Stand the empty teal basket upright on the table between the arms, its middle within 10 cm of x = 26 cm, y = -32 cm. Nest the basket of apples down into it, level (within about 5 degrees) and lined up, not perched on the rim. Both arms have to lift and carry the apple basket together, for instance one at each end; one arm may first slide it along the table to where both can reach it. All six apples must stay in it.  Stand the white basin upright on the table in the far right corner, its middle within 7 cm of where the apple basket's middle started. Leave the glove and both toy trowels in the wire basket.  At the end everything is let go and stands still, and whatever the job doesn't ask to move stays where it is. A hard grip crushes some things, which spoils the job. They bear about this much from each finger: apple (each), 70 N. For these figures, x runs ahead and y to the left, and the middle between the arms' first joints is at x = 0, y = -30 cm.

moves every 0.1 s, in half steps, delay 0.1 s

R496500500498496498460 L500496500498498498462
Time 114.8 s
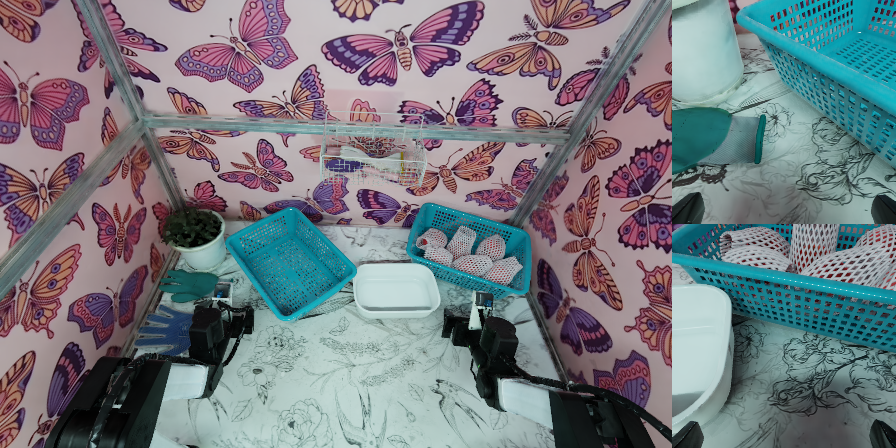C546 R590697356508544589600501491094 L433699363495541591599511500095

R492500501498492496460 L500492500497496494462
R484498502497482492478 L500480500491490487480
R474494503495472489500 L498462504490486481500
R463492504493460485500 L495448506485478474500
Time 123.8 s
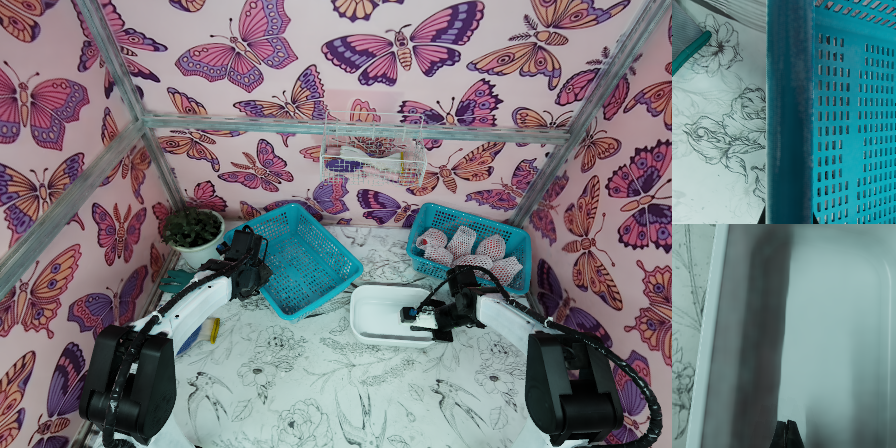C546 R556705348448584514498482598000 L451689375502585553572462558010

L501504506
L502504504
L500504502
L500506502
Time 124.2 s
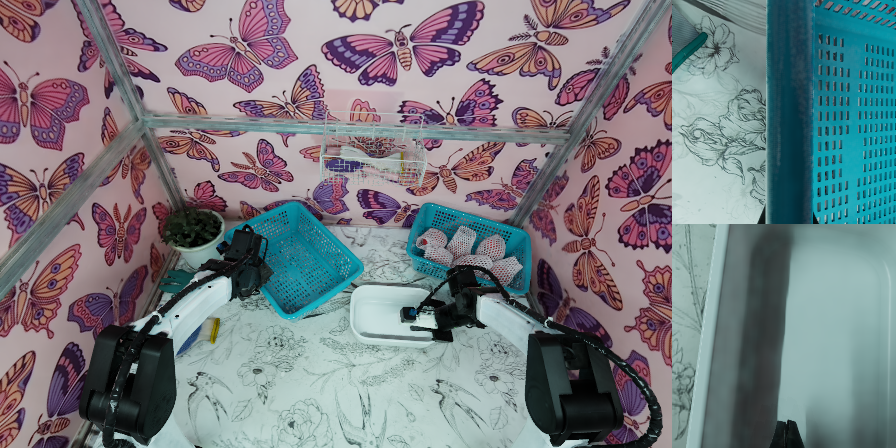C546 R556705348448584514498482598000 L451688375502584554572461558010

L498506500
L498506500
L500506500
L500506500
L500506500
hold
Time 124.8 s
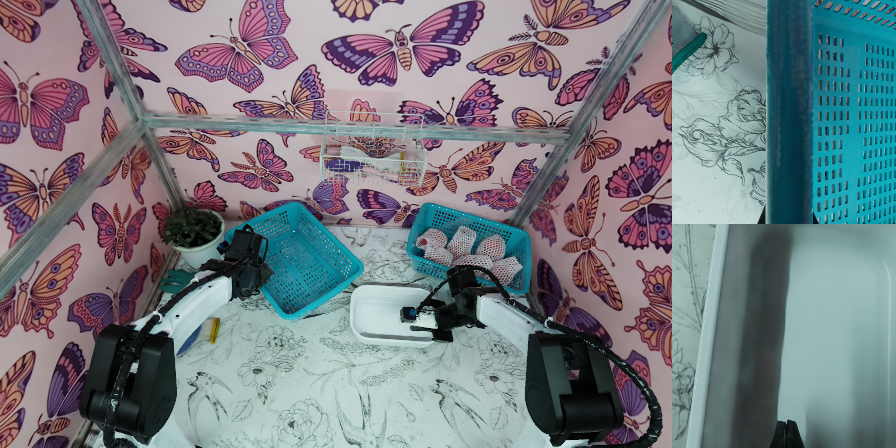C546 R556705348448584514498482598000 L451689376502585553572462558010

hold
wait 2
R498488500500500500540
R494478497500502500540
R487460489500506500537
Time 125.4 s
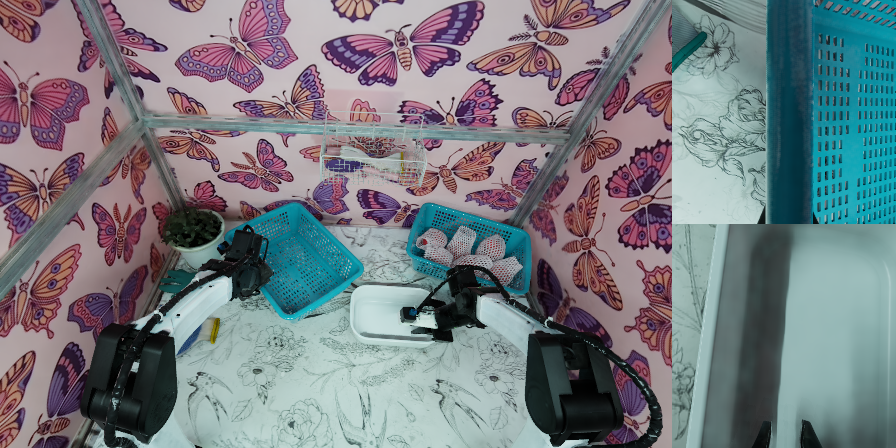C546 R556705348448584514498482598028 L451689376502585553572462558010

R478444478502508500513
R467438465500510500507
R457446447498510500500
R463474444492510497500
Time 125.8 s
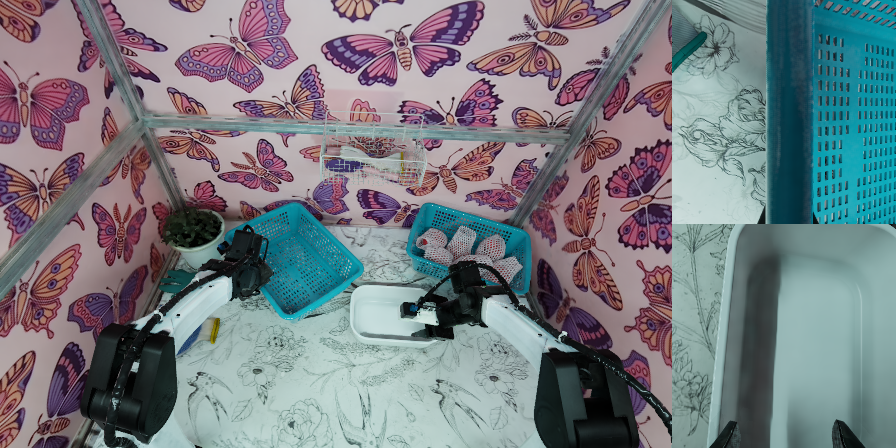C546 R553695347447582519501477597052 L451689376502585553572462558010

R477496451488512497500
R487506467490512495500
R493510473493510493500
R492506477497508494500
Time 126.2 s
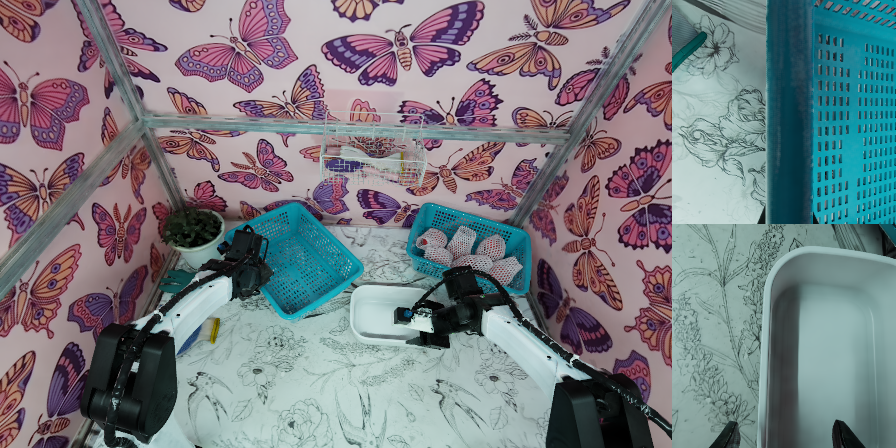C546 R548692340447583518504481598052 L451689376502585553572462558010

R495504485499506494500
R495504487498506496500
R493504487498504496500
R491504485501504494500
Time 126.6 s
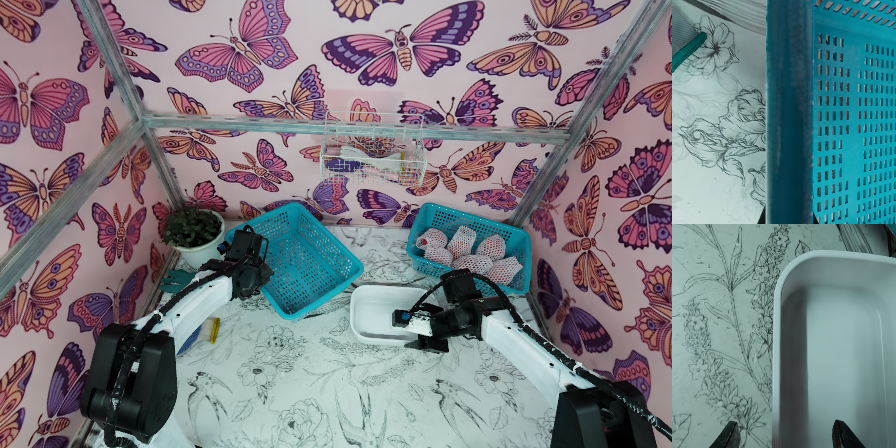C546 R547692338447583518506483598052 L451689376502585553572462558010

R493504489501504494500
R497504494501504494500
R500506496
R502506496
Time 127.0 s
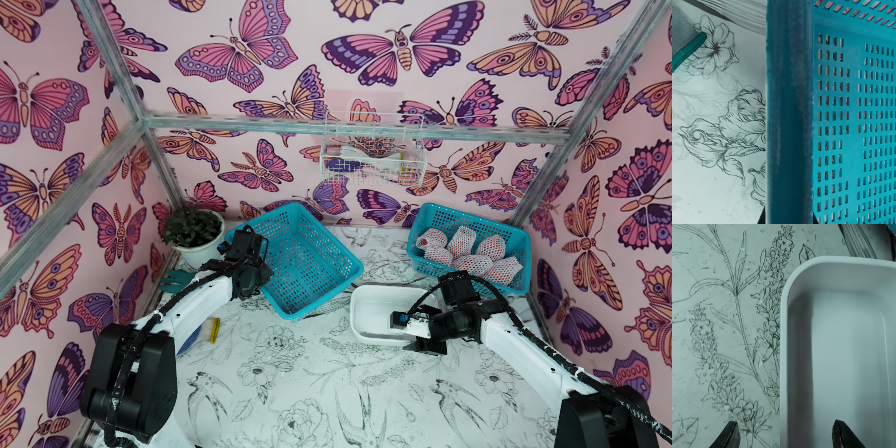C546 R546691337447583518506483598052 L451689376502585553572462558010

R502506496
R500506496
R500506498
R500504498
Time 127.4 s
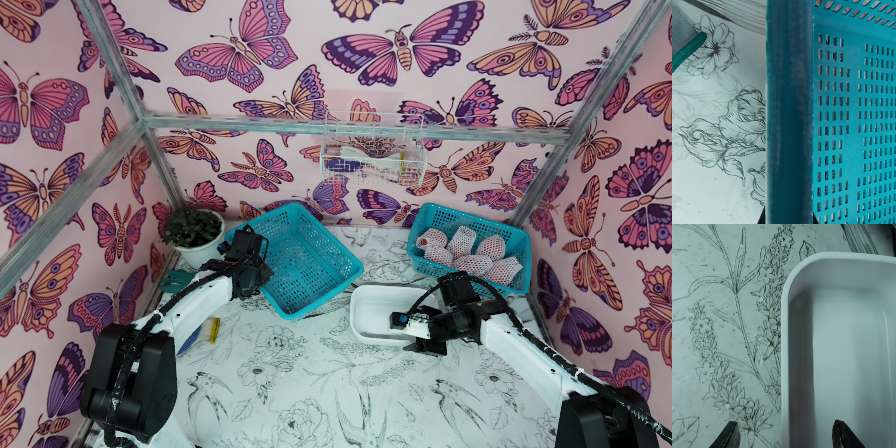C546 R546692337449584518507483598052 L451689376502585553572462558010

hold
hold
hold
hold
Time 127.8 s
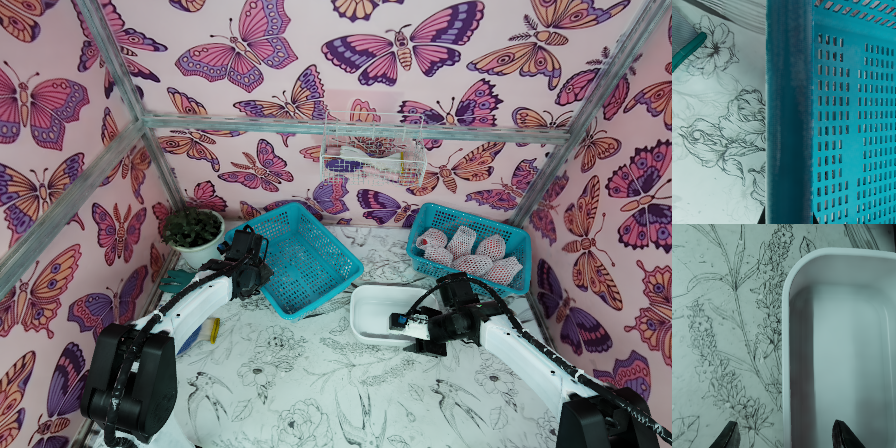C546 R546692337450584519507482598052 L451689376502585553572462558010

hold
R500506502
R500514502
R499532506
R499548508
R499566512
R500582516
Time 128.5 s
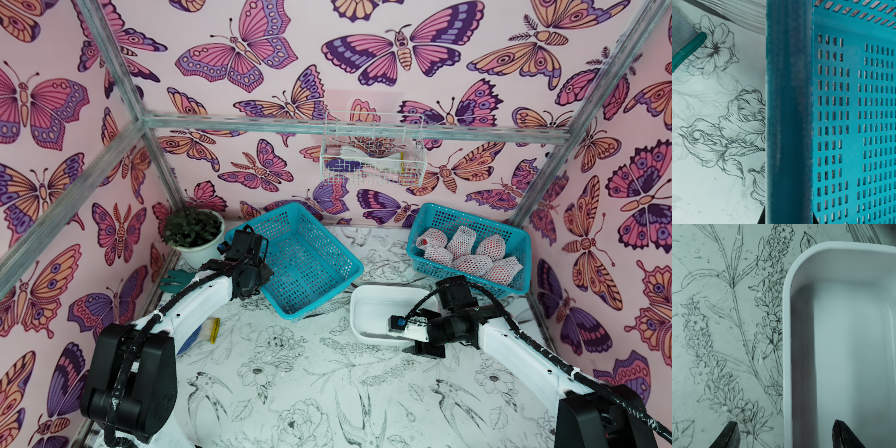C546 R546696337450584520507481598052 L451689376502585553572462558010

R500580520
R500570522
R500550522
R502536520
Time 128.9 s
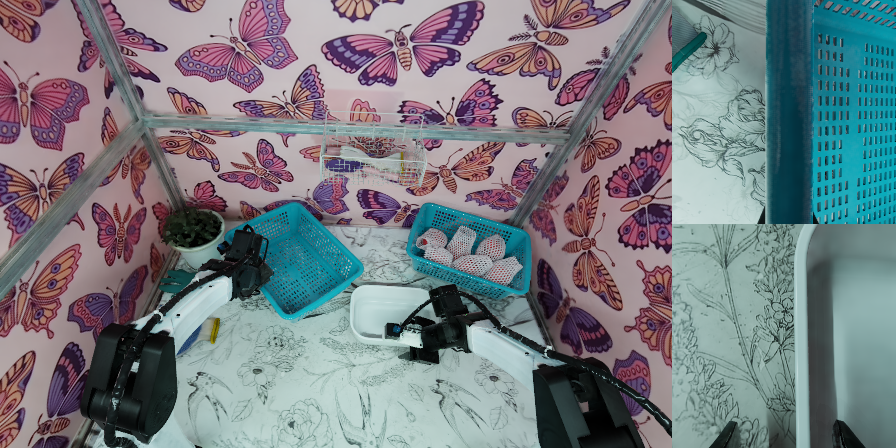C546 R546708338450585518507484598052 L451689376502585553572462558010

R503524514
R503518508
R504516502500498500460
R506516501498500500460
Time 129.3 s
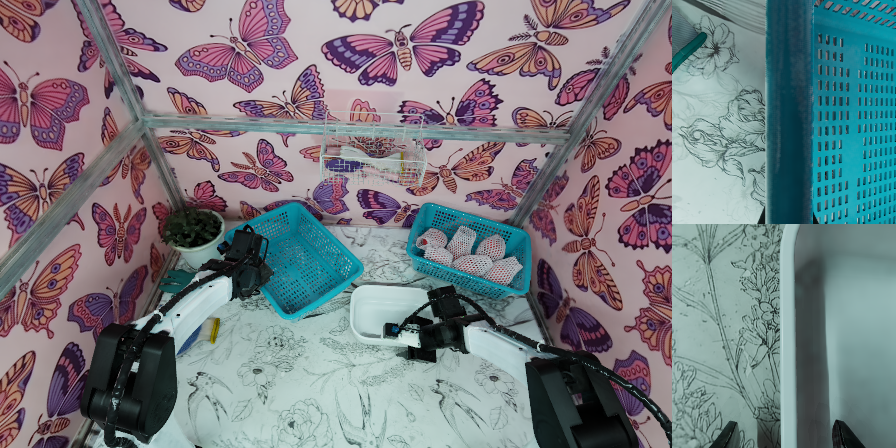C546 R546709340450584520507481598043 L451689376502585553572462558010

R506516501496500500468
R504516498496498500488
R502514498
R502512498
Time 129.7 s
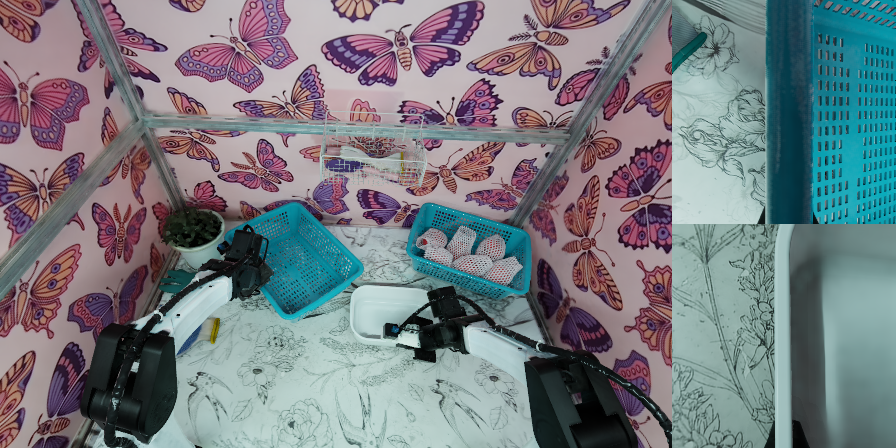C546 R546710340449584521507480598005 L451689376502585553572462558010

R502512496
R511502493
R517492490
R530470483
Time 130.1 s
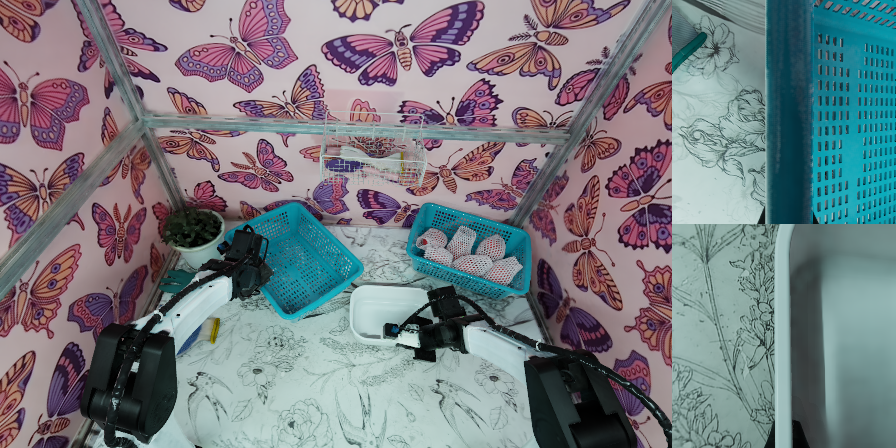C546 R546710340449584521506480598005 L451689376502585553572462558010

R542450480
R540440478
R532436485
R513446495506498503497
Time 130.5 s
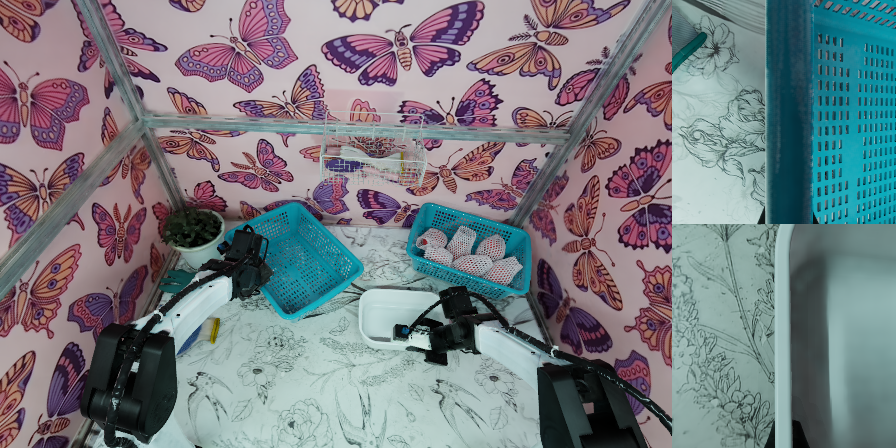C546 R552707336451585517508485599005 L451689376502585553572462558010

R503456506508496503497
R497464512510498505497
R496464516512498505497
R496464518512498505497
